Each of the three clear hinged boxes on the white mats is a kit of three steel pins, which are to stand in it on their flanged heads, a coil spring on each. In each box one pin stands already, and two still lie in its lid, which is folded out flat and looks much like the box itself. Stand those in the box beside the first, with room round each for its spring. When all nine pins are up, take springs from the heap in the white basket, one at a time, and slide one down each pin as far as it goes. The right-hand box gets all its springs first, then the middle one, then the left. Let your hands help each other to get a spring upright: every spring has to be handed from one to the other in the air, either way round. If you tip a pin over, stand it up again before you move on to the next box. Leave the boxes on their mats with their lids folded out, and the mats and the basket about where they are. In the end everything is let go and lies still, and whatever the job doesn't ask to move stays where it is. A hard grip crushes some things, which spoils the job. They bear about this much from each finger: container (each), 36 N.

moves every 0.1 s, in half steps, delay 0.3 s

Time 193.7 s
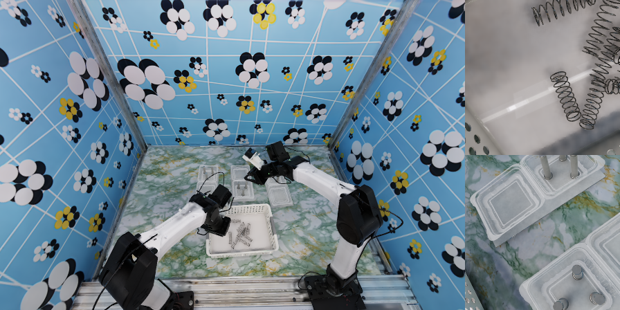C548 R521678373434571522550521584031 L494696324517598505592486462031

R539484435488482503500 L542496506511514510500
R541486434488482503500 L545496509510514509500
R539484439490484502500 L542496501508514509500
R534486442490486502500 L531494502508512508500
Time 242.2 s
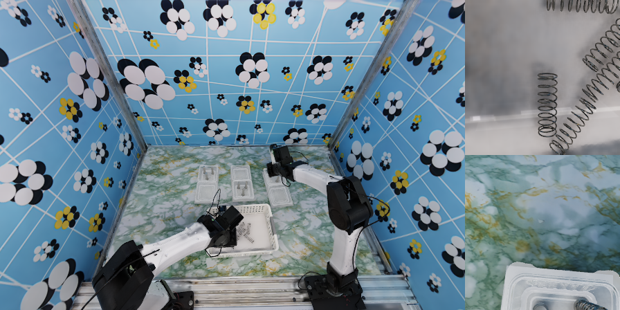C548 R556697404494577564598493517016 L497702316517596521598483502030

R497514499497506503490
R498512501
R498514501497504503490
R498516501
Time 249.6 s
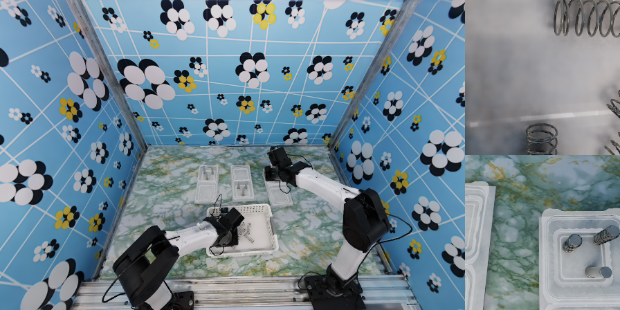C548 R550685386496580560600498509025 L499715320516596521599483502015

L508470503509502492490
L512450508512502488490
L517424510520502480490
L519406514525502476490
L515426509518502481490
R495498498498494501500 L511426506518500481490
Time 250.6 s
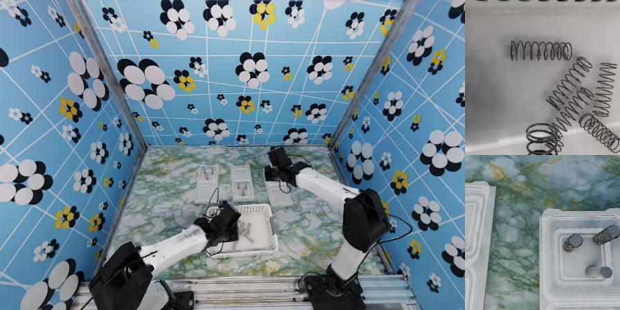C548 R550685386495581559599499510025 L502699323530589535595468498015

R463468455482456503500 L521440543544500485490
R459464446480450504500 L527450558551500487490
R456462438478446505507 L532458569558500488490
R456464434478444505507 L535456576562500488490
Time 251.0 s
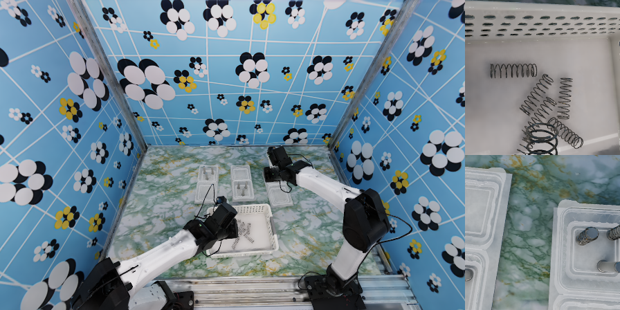C548 R547685384489583554598500519025 L503689325538581544592460495015

R455466430476442506507 L540454583565500489490
R455470426476442506500 L541448585567500488490
R455472426475442507500 L539440585569500488490
R454482424471440504500 L537436584570500485490
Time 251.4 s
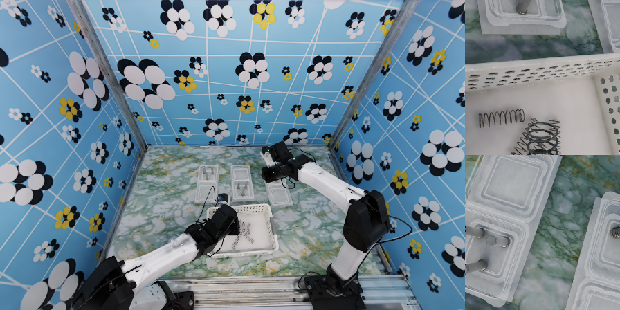C548 R541680378476587543591505540032 L505688333540569560591460486015

R457488425470442502500 L535432581570498485490
R462500427470446502500 L532430573565498485490
R472506431472456501500 L523430564558498484490
R478506440474462500500 L517428554552498484490
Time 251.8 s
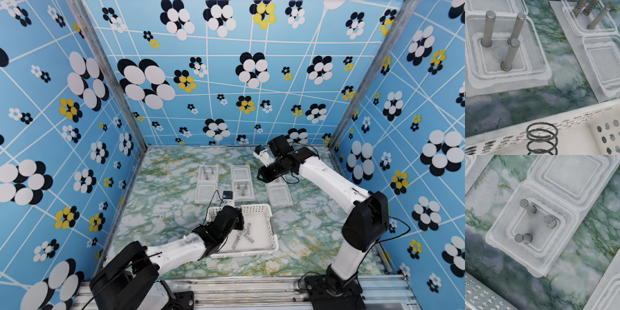C548 R533671371463589526576513564035 L511688344542549576590465473015

R480504450478466501500 L513434545546498485490
R481502456481470502500 L511440536538498488490
R484504457481474502500 L509448531535498489490
R487504460481478502500 L508450529531498491490
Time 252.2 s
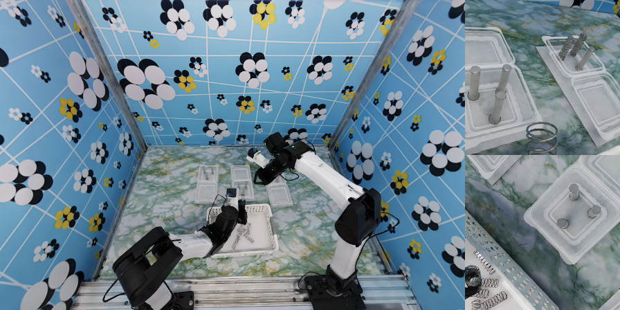C548 R530670365459591513565518574035 L514686351544534583588468466015

R490506467486482502500 L505454522526498491490
R490506467486484502500 L505454522524496490490
R488506468486482502500 L506452524526496489490
R487504471486482502500 L506456524524498490490
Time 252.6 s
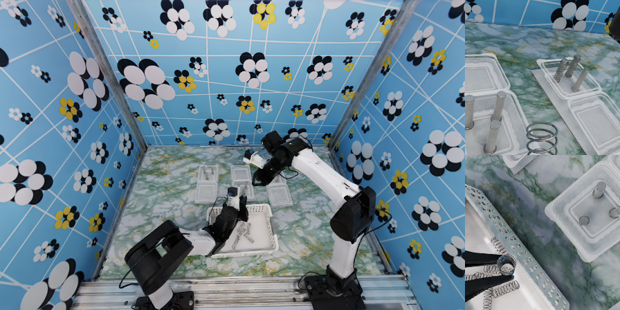C548 R527669362458591504556522579035 L515684354545523586588471462015

R489506474487486501500 L504458520520498491490
R494508476487490501500 L505452517518498490490
R495508478489492500500 L507452512516498491490
R497508482490494502500 L507458512514498492490
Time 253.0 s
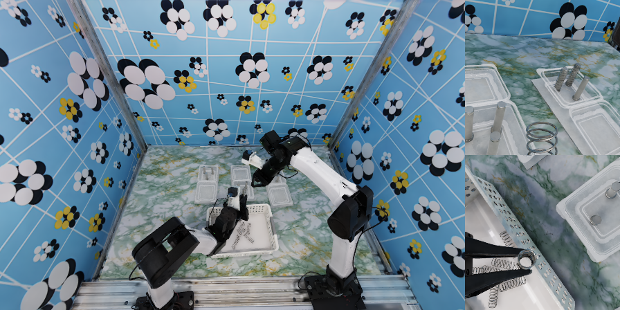C548 R526669360458591501552524582035 L516684356545519587588472461015

R495508483490494502500 L507460510512498493490
R495510483490494502500 L507462510512500493490
R496510486492496501500 L506468508510500493490
R498508490494496501500 L502480506507500495490
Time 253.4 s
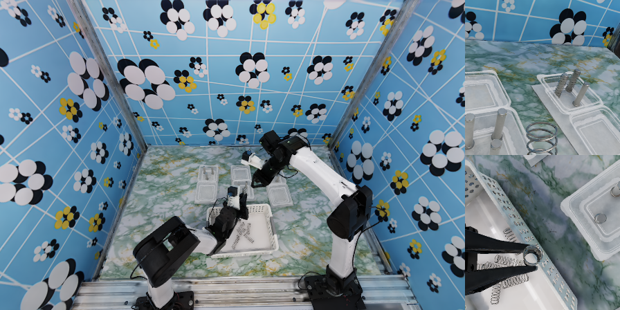C548 R526669359458591499551525582035 L516683356544517588588472461015

R499504494 L501490502
R500504496
hold
hold
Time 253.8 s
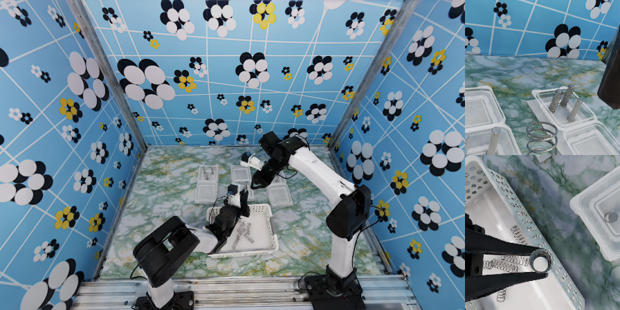C548 R526669358457590495549528582035 L516679358545511589587471460015

hold
R494504502
R486510504
R475518508
R471522513
R470518517
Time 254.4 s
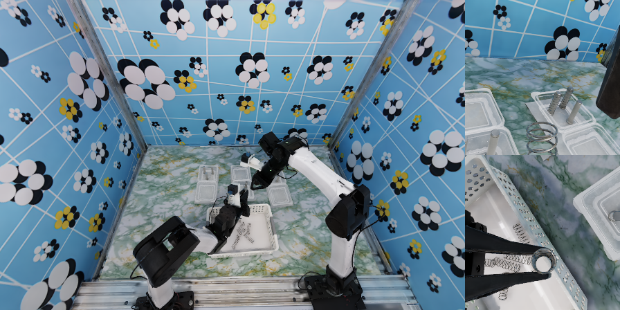C548 R525670357457590493549529582035 L517678358545510589587471460015

R477508518503506501500
R480500520505506502500
R481498521505506502500
R480500520505506502500
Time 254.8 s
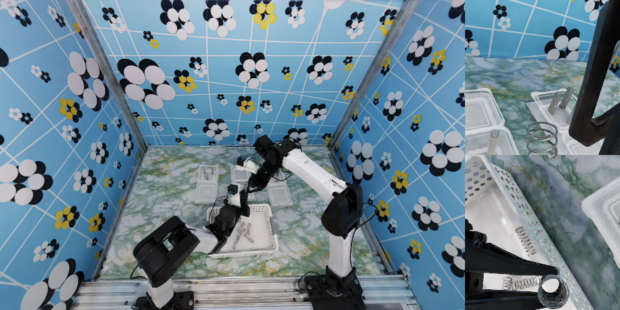C548 R521675356459591490547530583035 L516678358545510589587471460015

R483502521504506500500
R484502518504506500500
R484500518504506500500
R487500516504506500500
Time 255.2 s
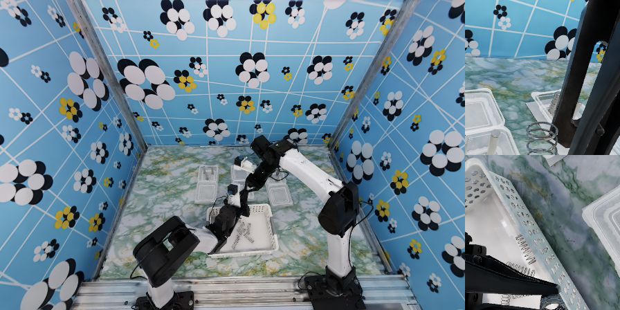C548 R519675358458590491547530583035 L516678358545511589587471460015

R490498517504506500500
R494498516504506500500
R496498515504506500500
R496498515504506500500
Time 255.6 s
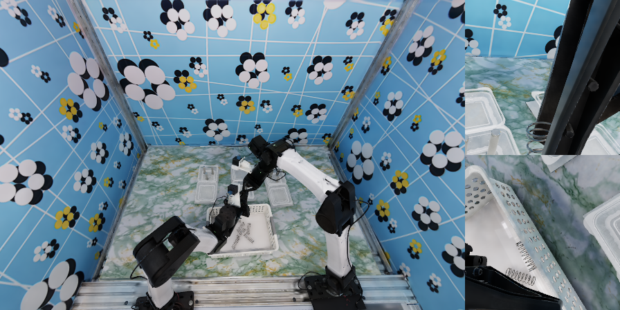C548 R517676358458590491547531583035 L516679358545511589587471460015

R496496515504504500500
R497496512
R500498509
R502500506
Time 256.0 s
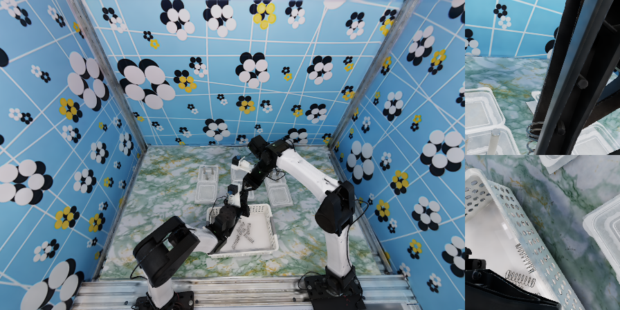C548 R517676359458590491548531582035 L516679358545511589587471460015

hold
hold
hold
R500500500500500500465
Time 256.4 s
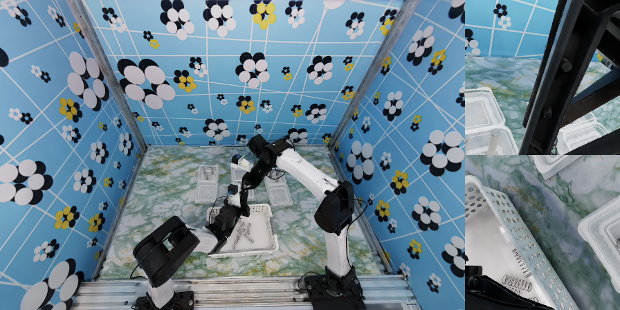C548 R516675360457590493549529582035 L516679358545511589587471460015

R500500500500500500465
R500500500500500500485
R500500500500500500485
R500500500500500500485
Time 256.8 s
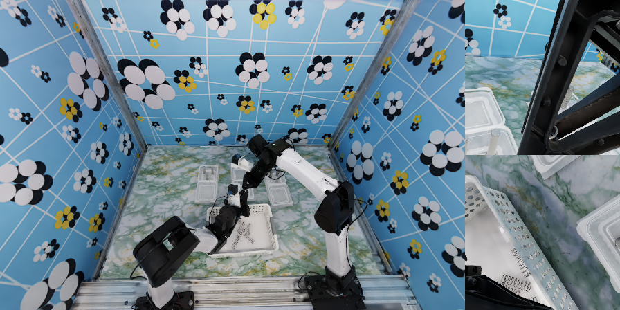C548 R517675360458590493549529582016 L516679358545511589587471460015

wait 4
L500500500500500500514
L500500500500500500510
L501500497500500500519
L502500495500500500510
L498498486500500500506
L494498476
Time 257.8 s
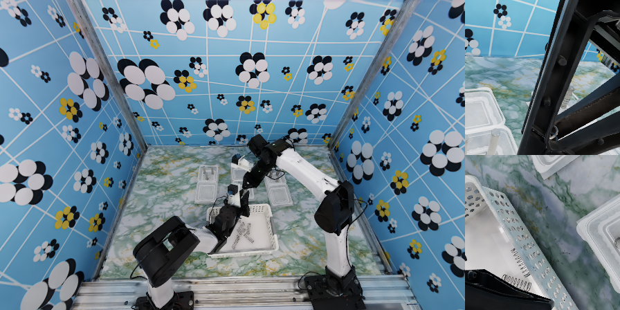C548 R517675360458590493549529582016 L516679358545511589587471460027

L485496461499502503500
L477488451
R509502505506500498490 L479484450502510510500
R516504511508500494490 L478490455499514518500
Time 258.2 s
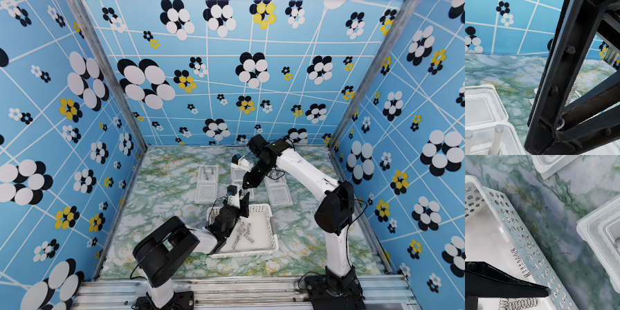C548 R517675360458590493549529582016 L515680356544513589588472461035

R536510524520500487490 L480502465496520532500
R556516533529500481490 L484514468494528542500
R569516540538498477490 L483524470493530549495
R579504551549498477490 L486536467489534555495
